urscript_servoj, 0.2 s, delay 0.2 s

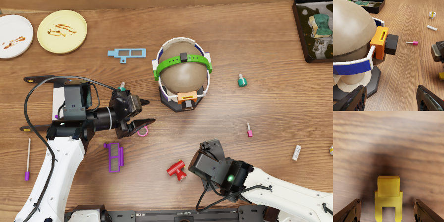R joints 58 75 30 -37 10 43, 137 -87 18, 24 6 -97, 26 -97 0, 51. L joints 0 74 45 -26 62 52, 277 95 193, 25 -89 -37, -96 -27 0, 49. Camera 36 34 888, 33 1 -94, -3 -100 -3
servoj([1.0171, 1.3023, 0.5252, -0.6434, 0.1695, 0.7533]) # right
rq_move(116) # right
servoj([-0.0059, 1.2982, 0.7805, -0.4467, 1.0884, 0.9065]) # left
rq_move(121) # left

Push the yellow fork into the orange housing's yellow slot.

servoj([1.0225, 1.2985, 0.5193, -0.6382, 0.1776, 0.7527]) # right
rq_move(231) # right
rq_move(120) # left
